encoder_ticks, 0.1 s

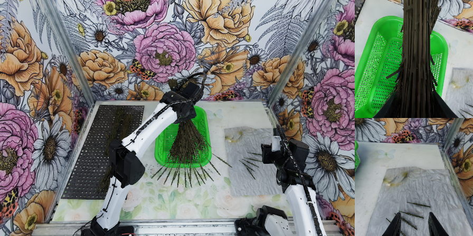R joints -20 44 31 -19 -12 -12, 277 -368 185, 85 -9 -51, -6 -100 6, 37. L joints -42 127 137 -70 -17 -52, 427 -13 233, 57 -11 -82, 18 -95 25, 47. Camera -134 60 865, 65 -5 -76, -6 -100 2
1822,2548,2404,1832,1912,1917,37,1569,3492,3604,1257,1851,1456,47

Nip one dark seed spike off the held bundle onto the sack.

1822,2548,2404,1832,1912,1917,38,1548,3444,3607,1263,1760,1311,3
